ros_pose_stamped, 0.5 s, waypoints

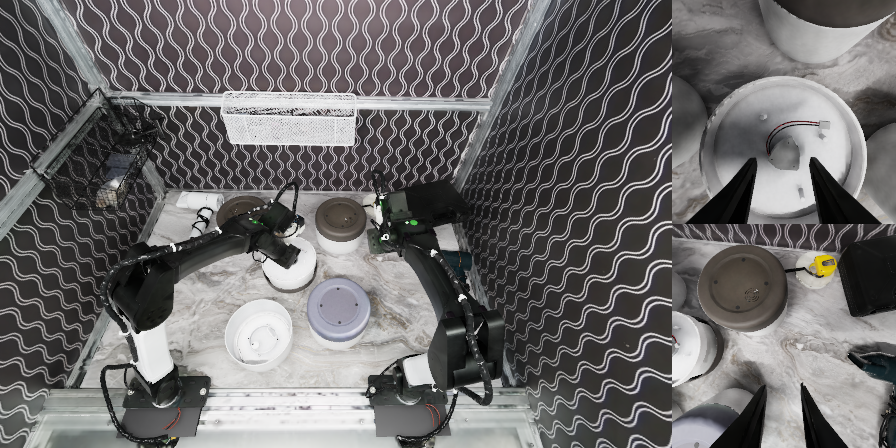R 344 -245 184, 51 8 -85, 15 -99 -1, 34. L 350 25 96, 31 -22 -93, -57 -82 1, 53. Camera -153 -94 885, 62 -3 -78, -1 -100 3
right_pose: {position: {x: 0.3437, y: -0.2449, z: 0.1837}, orientation: {x: -0.960, y: -0.069, z: -0.269, w: 0.023}}
right_gripper: {position: 0.0343}
left_pose: {position: {x: 0.3501, y: 0.0255, z: 0.0957}, orientation: {x: 0.936, y: -0.293, z: 0.182, w: 0.062}}
left_gripper: {position: 0.0535}

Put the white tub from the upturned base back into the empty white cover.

right_pose: {position: {x: 0.3435, y: -0.2450, z: 0.1834}, orientation: {x: -0.961, y: -0.070, z: -0.268, w: 0.023}}
right_gripper: {position: 0.0337}
left_pose: {position: {x: 0.3497, y: 0.0251, z: 0.0843}, orientation: {x: 0.938, y: -0.294, z: 0.175, w: 0.058}}
left_gripper: {position: 0.0536}
